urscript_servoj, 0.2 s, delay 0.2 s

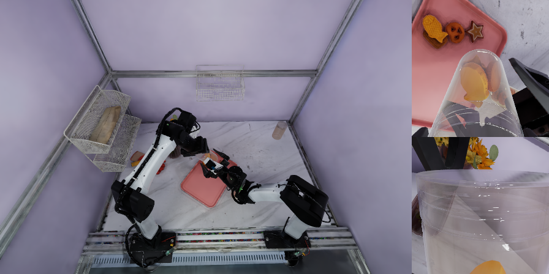R joints 51 98 40 56 14 -31, 326 45 189, 79 61 -2, 53 -67 52, 93. L joints -26 99 107 -75 19 -28, 319 83 252, 18 -46 -87, -10 -89 45, 66. Camera -118 67 899, 63 -1 -78, -2 -100 0
servoj([0.8953, 1.7118, 0.7057, 0.9859, 0.2378, -0.5368]) # right
rq_move(2) # right
servoj([-0.4623, 1.7210, 1.8690, -1.3155, 0.3398, -0.4837]) # left
rq_move(75) # left

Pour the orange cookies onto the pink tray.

servoj([0.8943, 1.7390, 0.7366, 1.0023, 0.2289, -0.5305]) # right
rq_move(1) # right
servoj([-0.4623, 1.7210, 1.8690, -1.3155, 0.3398, -0.4797]) # left
rq_move(119) # left
